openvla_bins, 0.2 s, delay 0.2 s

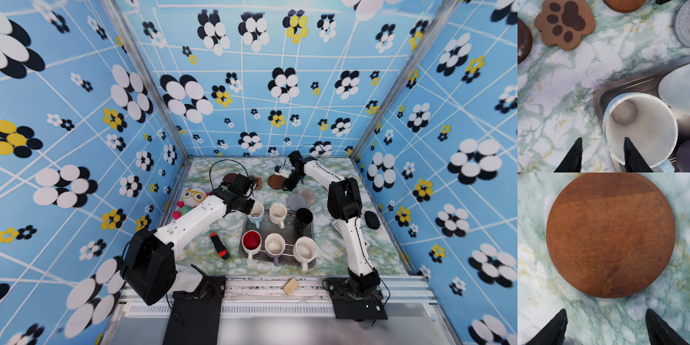R 170 74 936, -25 49 84, 53 -65 54, 71. L -56 148 737, 20 26 94, 89 34 -28, 39. Camera 798, -1 -64 -77

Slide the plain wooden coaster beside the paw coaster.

116 123 132 130 126 130 193 128 128 128 128 128 128 103
